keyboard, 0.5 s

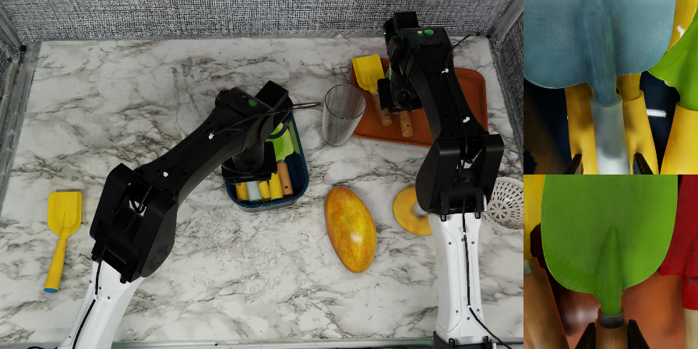R 309 843 534, 24 96 11, 97 -24 2, 21. L -26 841 364, -1 100 -2, 99 1 14, 33. Camera 881, 0 91 41, 100 0 0

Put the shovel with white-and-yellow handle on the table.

R> s1 x21 L> a1 x1
